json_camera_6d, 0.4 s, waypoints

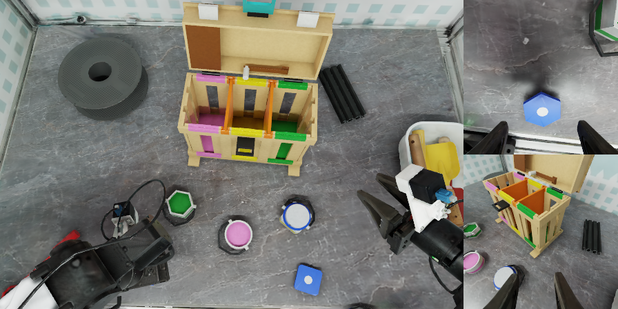R 233 57 531, -55 -55 63, 80 -58 18, 39. L -174 216 632, 3 26 97, 98 -19 2, 71. Camera 729, -1 -33 -94
{"right": {"position": [0.233, 0.057, 0.531], "rotation": [-0.263, -0.598, -0.757, 0.795, -0.579, 0.181], "gripper": 0.039}, "left": {"position": [-0.174, 0.216, 0.632], "rotation": [-0.193, -0.946, 0.260, 0.981, -0.194, 0.024], "gripper": 0.071}}

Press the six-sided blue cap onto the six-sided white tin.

{"right": {"position": [0.234, 0.057, 0.531], "rotation": [-0.263, -0.598, -0.757, 0.796, -0.578, 0.181], "gripper": 0.040}, "left": {"position": [-0.170, 0.227, 0.631], "rotation": [-0.239, -0.916, 0.322, 0.971, -0.226, 0.077], "gripper": 0.072}}
